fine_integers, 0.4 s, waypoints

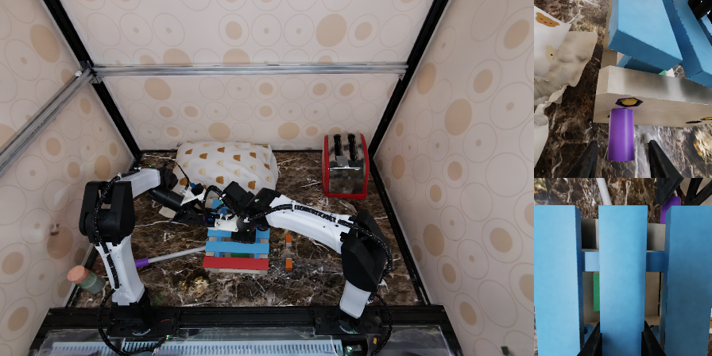R 226 29 151, 20 32 -93, 98 -4 19, 32. L 316 164 98, -20 -80 -57, -97 6 26, 44. Camera -151 -56 866, 64 -1 -76, -1 -100 0
22603,2873,15056,-21268,-21077,-5734,3202,31647,16431,9799,16357,-15256,5641,4439

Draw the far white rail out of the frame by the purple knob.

22594,2687,15047,-21210,-21037,-5699,2774,31437,15433,8199,16412,-14990,5611,4476
